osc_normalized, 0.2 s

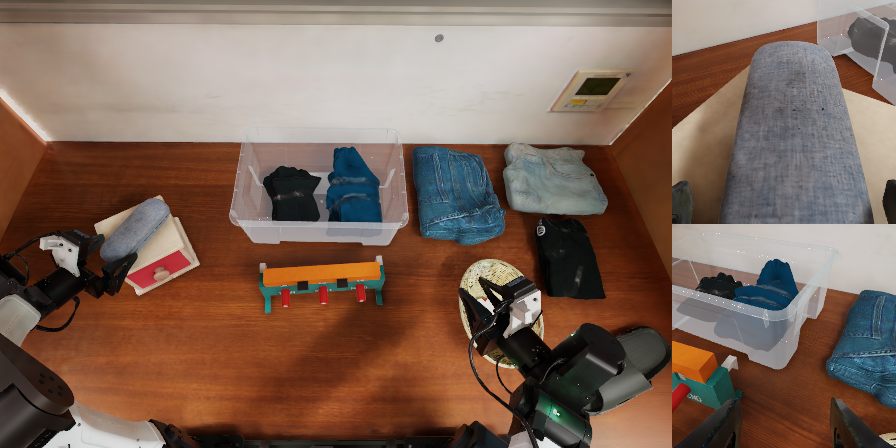R 258 -256 217, 87 42 -27, 43 -90 -1, 39. L 368 428 135, 82 -45 -36, -47 -88 2, 87. Camera 60 -15 820, 47 -1 -88, 0 -100 1

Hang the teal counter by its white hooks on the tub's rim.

[0.152, 0.149, 0.069, -0.106, 0.111, 0.265, -0.01, -0.109, 0.071, 0.080, 0.000, 0.013, 0.012, -0.84]
